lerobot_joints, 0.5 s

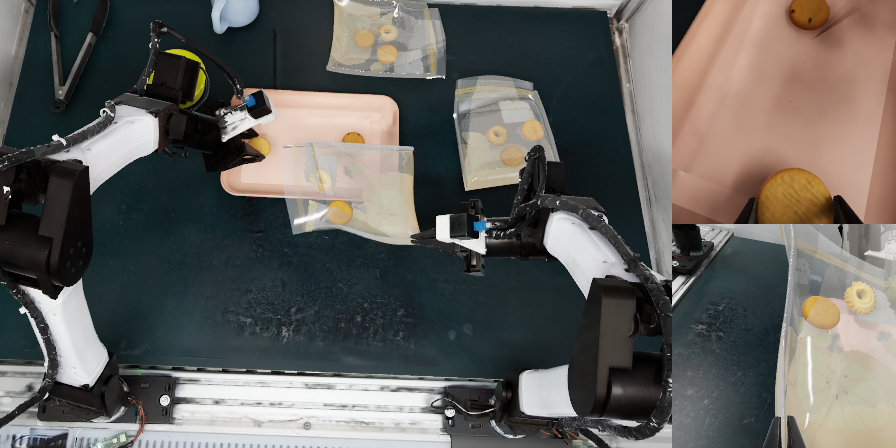R joints -3 89 43 -43 -71 -100, 236 -158 120, 5 95 -32, 99 0 16, 2. L joints -13 117 76 -25 35 52, 417 113 46, 20 -64 -74, -95 -31 1, 41. Camera -23 -38 918, 33 1 -94, 3 -100 0
{"right_j1.pos": -3.3, "right_j2.pos": 89.2, "right_j3.pos": 42.5, "right_j4.pos": -43.4, "right_j5.pos": -71.4, "right_j6.pos": -100.0, "right_grip.pos": 2, "left_j1.pos": -13.3, "left_j2.pos": 117.3, "left_j3.pos": 75.7, "left_j4.pos": -24.5, "left_j5.pos": 35.4, "left_j6.pos": 51.9, "left_grip.pos": 44}

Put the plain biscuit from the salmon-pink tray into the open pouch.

{"right_j1.pos": -8.9, "right_j2.pos": 87.1, "right_j3.pos": 29.3, "right_j4.pos": -29.3, "right_j5.pos": -78.0, "right_j6.pos": -98.1, "right_grip.pos": 0, "left_j1.pos": -19.0, "left_j2.pos": 104.3, "left_j3.pos": 78.8, "left_j4.pos": -37.6, "left_j5.pos": 33.9, "left_j6.pos": 45.1, "left_grip.pos": 40}
